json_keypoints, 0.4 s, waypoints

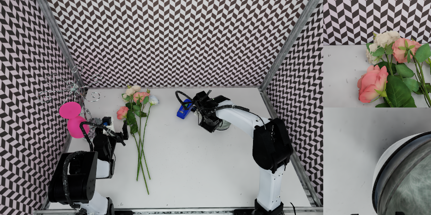R 396 -172 88, 27 -30 -92, 67 -63 40, 27. L 384 304 135, 99 -5 -14, -5 -100 1, 93. Camera -111 82 873, 62 0 -78, -1 -100 -1
{"right": {"points": [363.7, -136.8, 198.1, 380.3, -157.4, 78.7, 412.1, -187.0, 97.7]}, "left": {"points": [265.5, 310.0, 150.8, 381.6, 247.5, 135.4, 386.9, 360.8, 133.7]}}

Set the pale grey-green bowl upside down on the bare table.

{"right": {"points": [367.0, -140.8, 192.5, 385.7, -161.8, 73.6, 415.8, -191.5, 92.6]}}
